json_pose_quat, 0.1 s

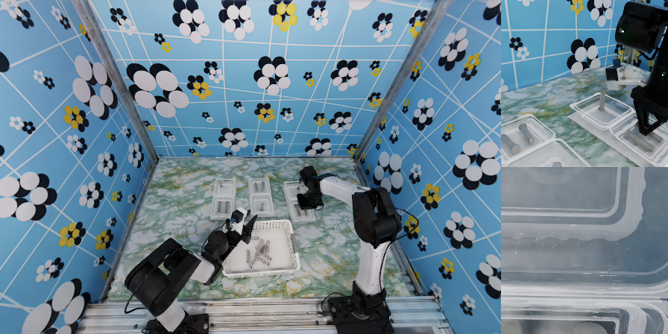R 400 -228 25, 14 1 -99, 4 -100 0, 11. L 307 34 166, 72 -69 0, -69 -72 4, 32. Camera -74 84 878, 66 -7 -75, -10 -99 1
{"right": {"position": [0.400, -0.228, 0.025], "rotation": [0.003, -0.997, -0.018, -0.073], "gripper": 0.011}, "left": {"position": [0.307, 0.034, 0.166], "rotation": [0.275, 0.661, -0.251, 0.651], "gripper": 0.032}}

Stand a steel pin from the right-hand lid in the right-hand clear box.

{"right": {"position": [0.406, -0.227, 0.064], "rotation": [0.012, -0.992, -0.017, -0.121], "gripper": 0.000}, "left": {"position": [0.307, 0.035, 0.166], "rotation": [0.275, 0.661, -0.250, 0.651], "gripper": 0.031}}
